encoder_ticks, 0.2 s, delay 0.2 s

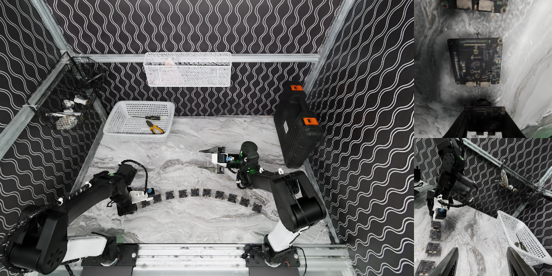R joints 19 94 40 57 -68 -27, 297 -39 224, 5 100 2, 88 -6 48, 56. L joints -14 75 36 -50 -1 54, 174 267 29, 0 1 -100, -92 -40 0, 37. Camera -125 -62 879, 63 0 -78, 0 -100 0
2267,3122,2500,2698,1278,1739,56,1890,2899,2452,1474,2039,2663,37

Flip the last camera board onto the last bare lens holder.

2267,3122,2500,2698,1278,1739,57,1892,2903,2447,1486,2035,2659,32
